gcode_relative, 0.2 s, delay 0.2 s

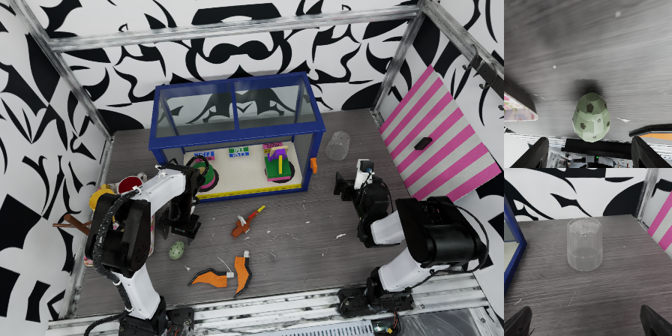R 366 -332 98, 95 -10 -28, -10 -99 1, 95. L 227 250 62, -34 27 -90, -33 -93 -15, 69. Camera -93 30 889, 56 -4 -83, -10 -99 -3

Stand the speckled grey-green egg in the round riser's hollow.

T1 G91 G1 X28.7 Y-2.1 Z-29.8 A0.1 B0.7 C-0.3 S94.9
T2 G91 G1 X0.0 Y0.0 Z0.0 A0.0 B0.0 C0.0 S69.1
